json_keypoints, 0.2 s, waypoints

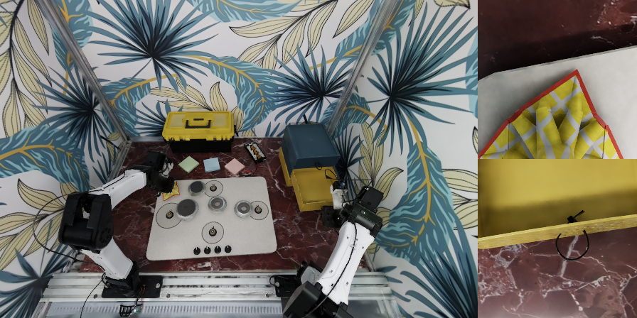R 196 -400 180, 49 -3 -87, -5 -100 1, 51. L 377 243 63, 33 -6 -94, -15 -99 0, 18. Camera -113 -64 888, 62 -1 -78, -1 -100 1
{"right": {"points": [136.8, -396.3, 284.8, 197.7, -364.7, 180.1, 194.2, -435.4, 180.7]}, "left": {"points": [337.7, 249.9, 175.8, 374.5, 224.6, 62.9, 380.3, 262.0, 62.7]}}

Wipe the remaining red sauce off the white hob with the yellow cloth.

{"right": {"points": [136.7, -396.2, 285.0, 197.6, -364.0, 180.4, 194.0, -435.8, 180.9]}, "left": {"points": [343.0, 255.1, 162.9, 381.2, 234.4, 49.9, 385.4, 265.3, 50.0]}}
